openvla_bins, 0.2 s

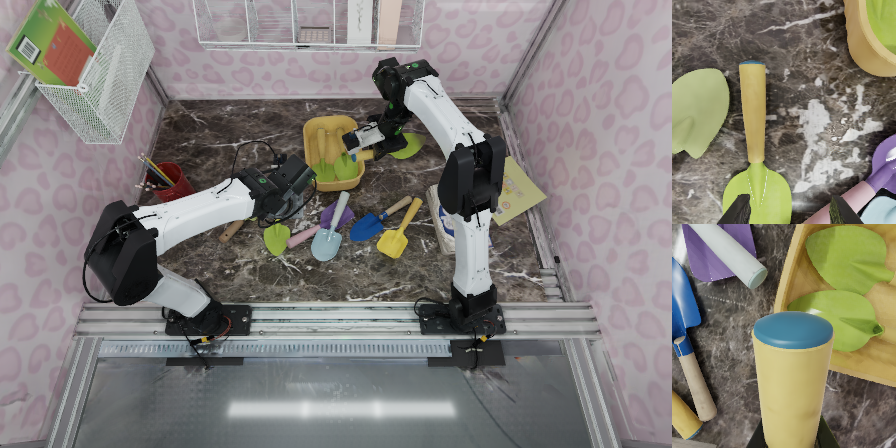R 101 -183 912, -25 45 86, -39 -85 34, 22. L -128 -47 893, -2 -1 100, 100 -2 2, 43. Camera 877, -1 -46 -89

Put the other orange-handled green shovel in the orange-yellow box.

125 121 125 128 133 145 0 117 145 125 128 128 128 120
